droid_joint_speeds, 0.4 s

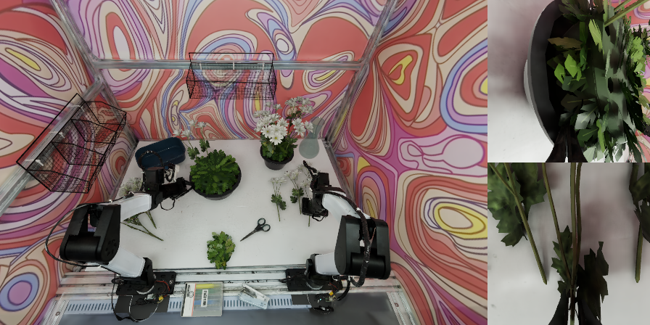R joints -7 79 42 -39 1 3, 253 -342 36, 22 -5 -97, -19 -98 0, 5. L joints -5 88 39 8 36 -33, 364 175 90, 55 -64 -54, -5 -67 74, 4. Camera -145 -34 857, 64 -2 -77, -2 -100 1

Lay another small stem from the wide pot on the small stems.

[-0.01, 0.00, 0.00, 0.00, -0.01, 0.00, 0.96, 0.00, 0.00, 0.00, 0.00, 0.00, 0.00, 0.97]
